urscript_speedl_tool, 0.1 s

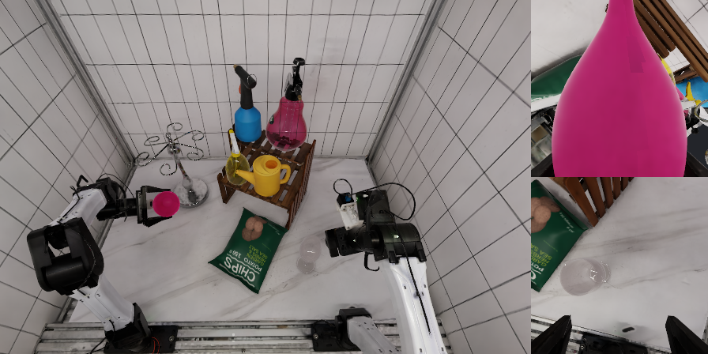R 218 645 327, -11 89 45, 97 1 23, 87. L -324 696 477, 91 28 31, -7 -64 77, 81. Camera 887, 0 76 65, 100 0 0

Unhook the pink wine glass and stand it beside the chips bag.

speedl(in_tool([0.000, 0.000, 0.000, 0.00, 0.00, 0.00]), a=5) # right
rq_move(14) # right
speedl(in_tool([-0.076, -0.104, 0.054, 0.17, -0.35, -1.13]), a=5) # left
rq_move(84) # left
